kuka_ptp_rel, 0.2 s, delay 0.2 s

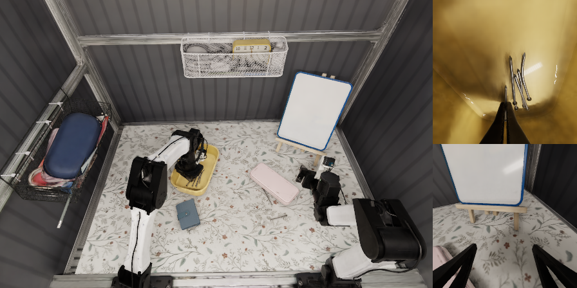R joints -3 91 21 50 9 11, 388 -343 90, 92 -19 -35, -25 -96 -13, 90. L joints -19 132 107 -70 -1 12, 401 165 24, -8 3 -100, -52 -85 2, 2. Camera -102 39 890, 62 1 -78, -1 -100 -2

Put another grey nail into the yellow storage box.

R: GRIP(89.8)
L: PTP_REL {A1 -0.08, A2 0.10, A3 0.28, A4 -0.06, A5 -0.19, A6 -0.16}
L: GRIP(0.0)
